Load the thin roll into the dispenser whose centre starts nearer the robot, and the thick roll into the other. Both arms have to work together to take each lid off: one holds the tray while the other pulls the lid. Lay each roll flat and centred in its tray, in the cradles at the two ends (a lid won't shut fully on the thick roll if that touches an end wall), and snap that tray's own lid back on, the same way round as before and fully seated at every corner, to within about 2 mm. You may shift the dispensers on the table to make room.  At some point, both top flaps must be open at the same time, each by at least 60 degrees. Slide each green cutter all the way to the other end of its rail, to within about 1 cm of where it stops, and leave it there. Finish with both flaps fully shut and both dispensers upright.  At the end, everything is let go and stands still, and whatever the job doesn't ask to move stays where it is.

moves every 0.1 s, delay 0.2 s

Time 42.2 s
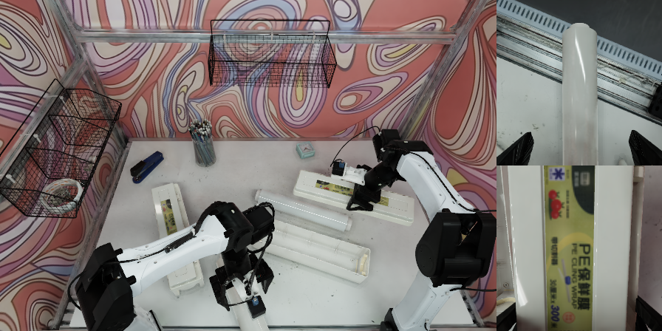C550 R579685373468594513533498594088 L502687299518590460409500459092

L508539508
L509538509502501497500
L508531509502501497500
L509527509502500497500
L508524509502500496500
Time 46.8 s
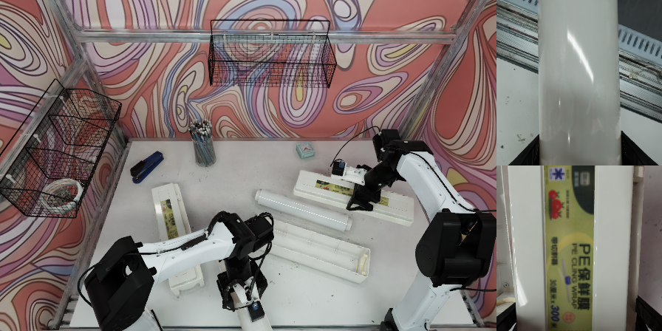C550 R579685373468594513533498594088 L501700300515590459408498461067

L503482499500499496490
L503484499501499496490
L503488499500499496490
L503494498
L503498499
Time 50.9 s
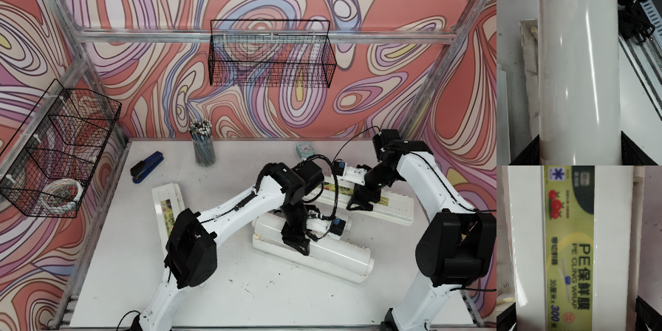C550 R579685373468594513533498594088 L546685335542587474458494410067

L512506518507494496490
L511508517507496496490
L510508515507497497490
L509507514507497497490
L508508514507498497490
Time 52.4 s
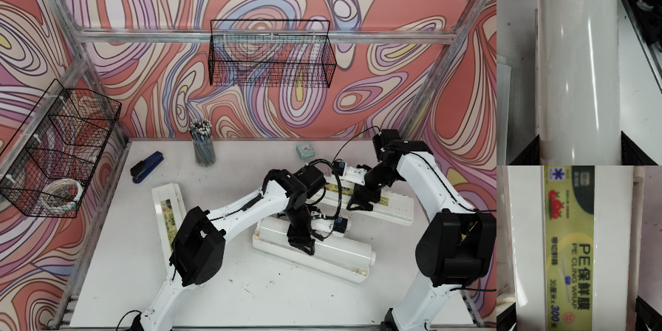C550 R579685373468594513533498594088 L550693339544587478465494406067

L504494505504499498490
L502492503503500498490
L501493502
L500493501
L500493500
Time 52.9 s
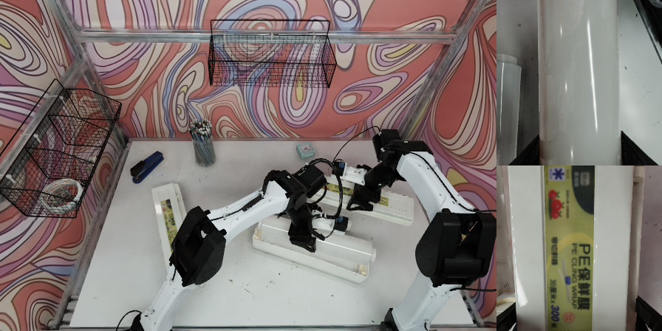C550 R579685373468594513533498594088 L551694341546587482466498406067

L500494499
L500494499
L500494500
L500494500
L500496500
L500498499
hold
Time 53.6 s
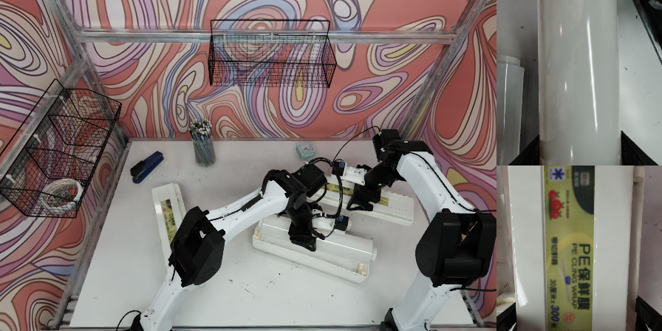C550 R579685373468594513533498594088 L551693342546587483466499406067

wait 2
L500504499
L501507498
L501512498
L501516499
L501518500
L502518501
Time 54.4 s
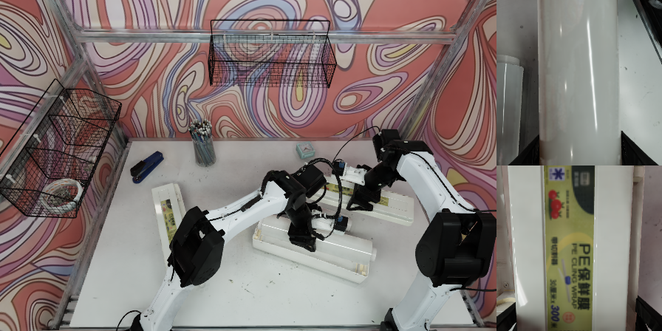C550 R579685373468594513533498594088 L551694341546587483466499406067

L503517501
L503516502
L500513504
L496510505
L494508505
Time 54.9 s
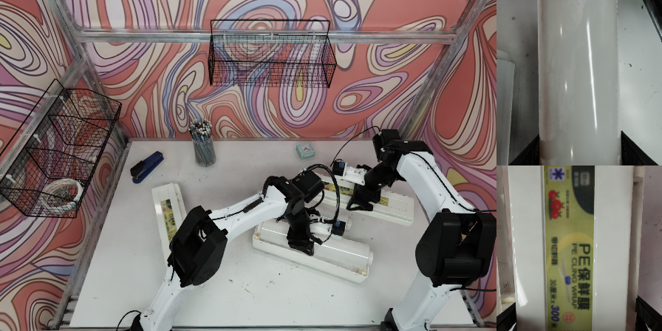C550 R579685373468594513533498594088 L551699341546587483466499406067

L493505504
L493504505500500500490
L494503504501500501490
L495504503501500502490
L494506502501500504490
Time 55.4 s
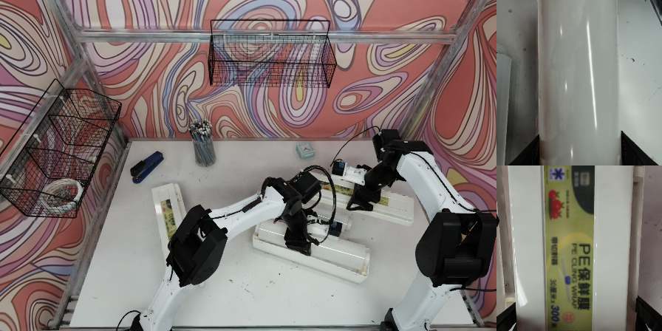C550 R579685373468594513533498594088 L549701342546587483466499406067

L493507502502500505490
L492508503502500506490
L493508502501500505490
L494507502501500505490
L496506501501500504490
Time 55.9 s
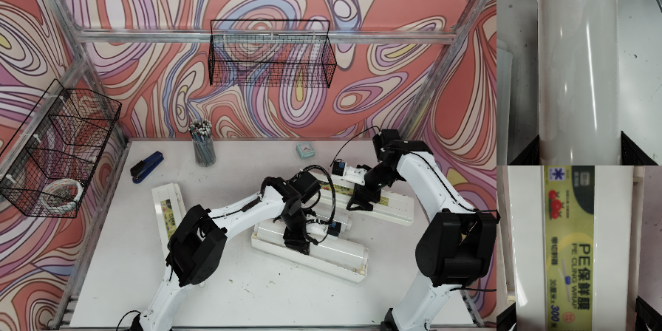C550 R579685373468594513533498594088 L548701342544588484466500406067

L497505501500500503490
L497505501
L497505501
L498504501
L499504501
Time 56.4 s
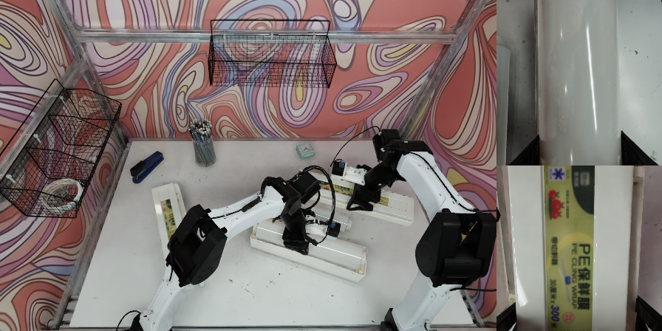C550 R579685373468594513533498594088 L547702343542589485466500406067

L500504501
L500505501
L500505500
L500506500
L500506500
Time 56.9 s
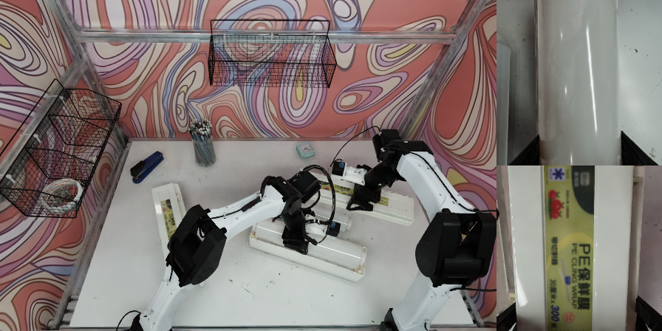C550 R579685373468594513533498594088 L547701343542590485466500406067

L502505500
L503505499
L503505499
L502504499
L501503499
L501503499
L501503499
L501503500
L501503500
hold
L501500500500500500514
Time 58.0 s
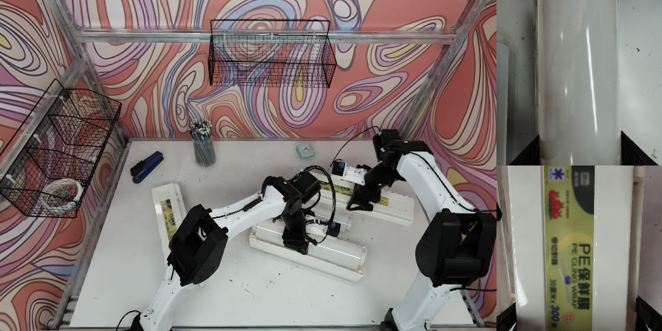C550 R579685373468594513533498594088 L547703343541590485466499406067

L501499500500500500506
hold
L497505499
L493510496498499504500
L492510495498499504500
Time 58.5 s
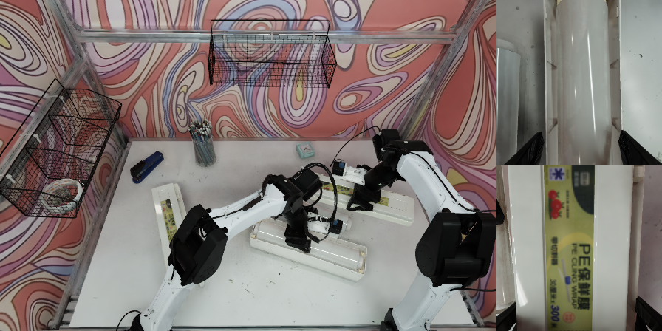C550 R579685373468594513533498594088 L549700344544589486466502406073

L492510495498500504500
L493508496498499503500
L495501498499499502494
L496497498500500502494
L495488497
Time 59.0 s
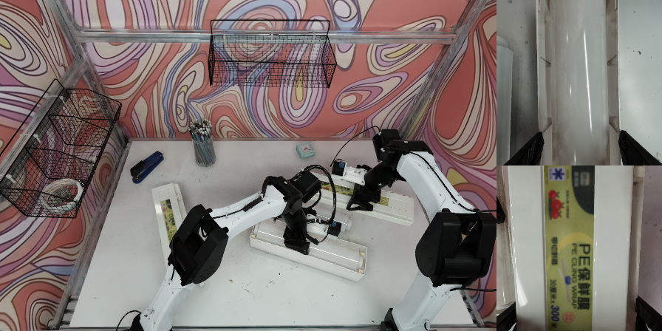C550 R579685373468594513533498594088 L548702343542589485466500406072

L495481497
L488472503500500497500
L481464508499500493500
L472465513498500487508
L462471517497501484508
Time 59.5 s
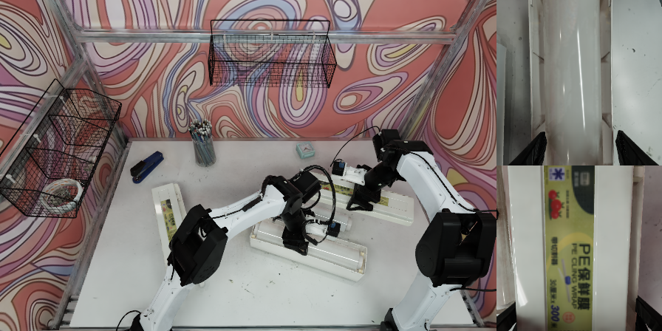C550 R579685373468594513533498594088 L546700342541590483466498406067

L462482515496502484505
L466487513497504483507
L469488510498505482507
L467487508498506482500
L477485506500505484500
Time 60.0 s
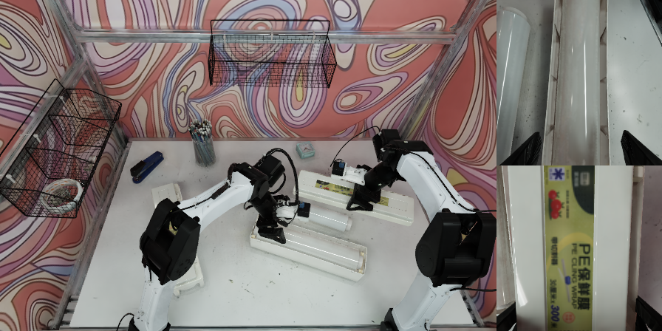C550 R579685373468594513533498594088 L531694349552583481471496404078

L477485507500505484506
L473486506500505483506
L469487506499505483500
L472488504499504486500
L477488503499505487507
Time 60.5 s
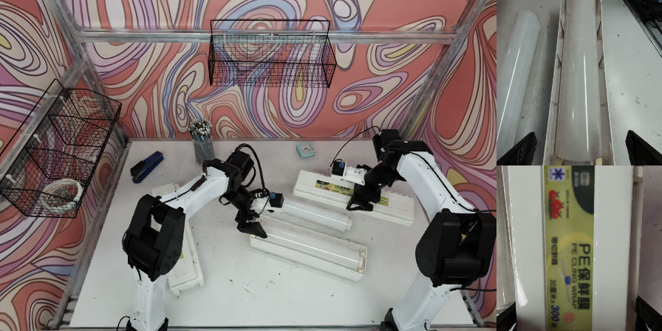C550 R579685373468594513533498594088 L517693355566571477470497405087

L482490499498506488507
L484492498497505489500
L486495500497504491500
L488497503497503492500
L491498502497503493500
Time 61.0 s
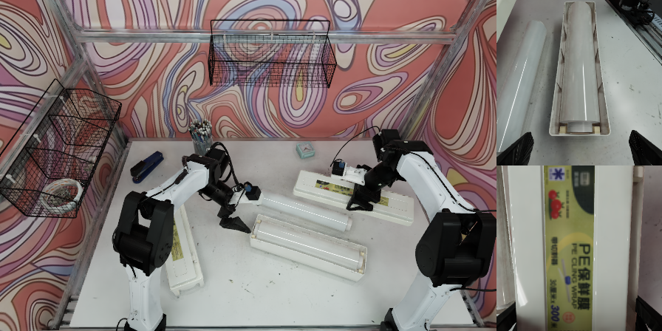C550 R579685373468594513533498594088 L507690358574563476469500405093

L493498501496503494500
L493498500496502494500
L493498501496502494500
L493499501496502495500
L496499501497502495500
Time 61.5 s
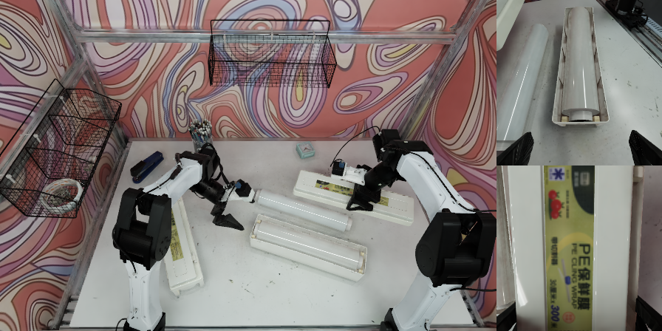C550 R579685373468594513533498594088 L503690360577558474467501405093

L498499499497501496500
L500499498497501497500
L500499498497501497500
L500499498497501498500
L500499498497500498500
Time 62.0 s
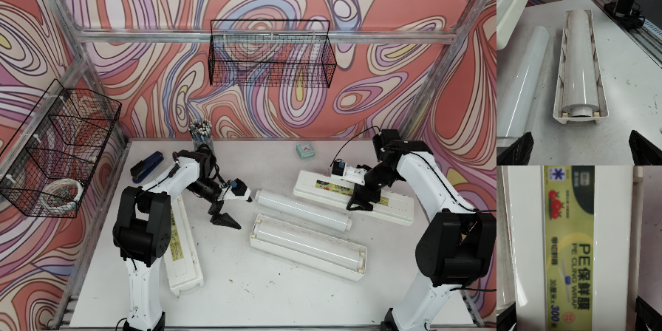C550 R579685373468594513533498594088 L501690360578556473466502406093

L500500499497500498500
hold
hold
hold
hold
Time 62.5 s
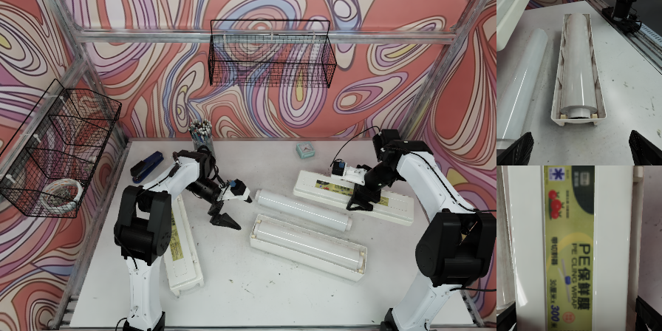C550 R579685373468594513533498594088 L501690360579554472466500406093

hold
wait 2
R489497490
R477494481
R467491472500499501490
R474488477
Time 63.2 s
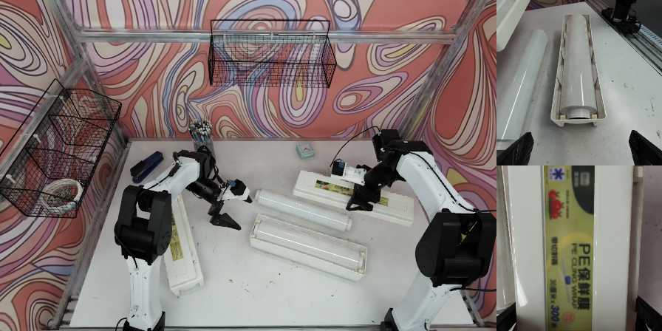C550 R578685373468594513533499594088 L501690360579554471466499406093

R476489479
R475495478
R470500472500502501490
R476498480
R479501483502503500490
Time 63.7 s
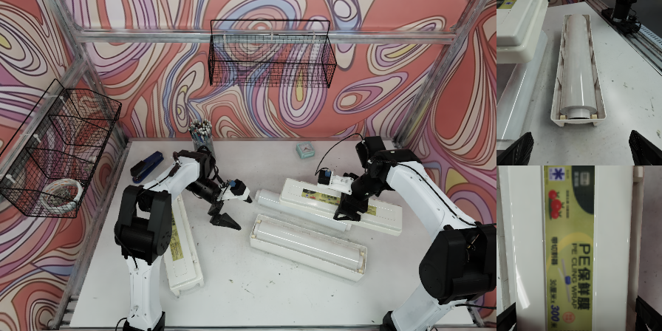C550 R566684363466593510530501595088 L501690360579554471466499406093

R477505483503503500490
R472511478503503500490
R477506484503502500490
R480508488504504501490
R481510489505504501490
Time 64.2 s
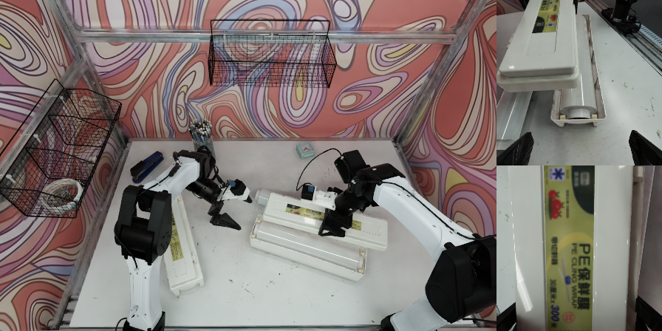C550 R554687352465593507528503596088 L501690360579554471466499406093

R481514486504504500490
R480511487504502501490
R487510497505503501490
R494511503505504501490
R497511505506504500490
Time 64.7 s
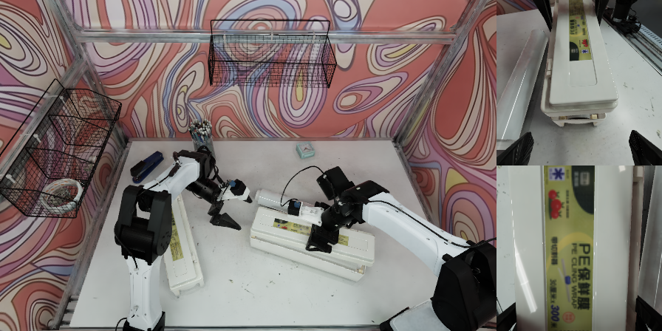C550 R546693345465593506528504596088 L501690360579554471466499406093

R498507505505503500490
R498505505505502500490
R499505505505501501490
R500506504505501500490
R501507502504501500490
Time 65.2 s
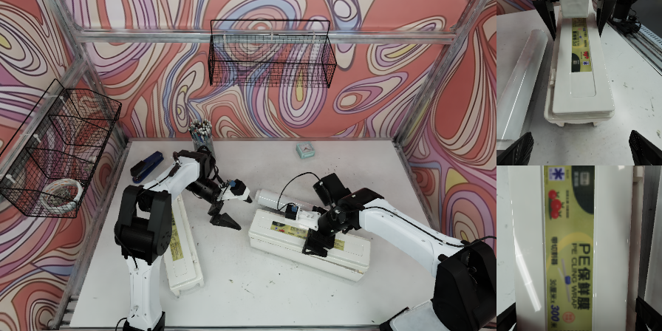C550 R545697345464593508531503595088 L501690360579554471466500406093

R501506502505501500490
R501505502505501500490
R501503502504501500490
R501500502504501500490
R501498502504500500490
